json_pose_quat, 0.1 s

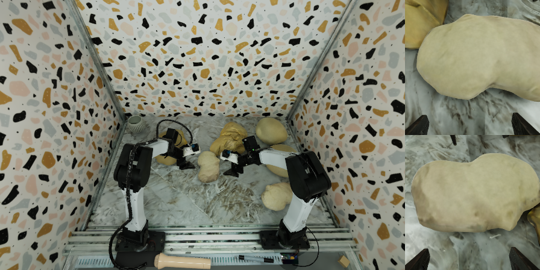R 335 -82 55, 10 72 -69, 99 -14 -1, 82. L 377 93 51, 5 -71 -70, -100 -8 0, 82. Camera -127 62 878, 64 -2 -77, -1 -100 2
{"right": {"position": [0.335, -0.082, 0.055], "rotation": [0.261, -0.696, -0.601, -0.295], "gripper": 0.082}, "left": {"position": [0.377, 0.093, 0.051], "rotation": [0.264, 0.677, -0.625, 0.284], "gripper": 0.082}}

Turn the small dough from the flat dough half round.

{"right": {"position": [0.335, -0.084, 0.048], "rotation": [0.253, -0.703, -0.597, -0.293]}, "left": {"position": [0.378, 0.096, 0.048], "rotation": [0.254, 0.686, -0.623, 0.277]}}
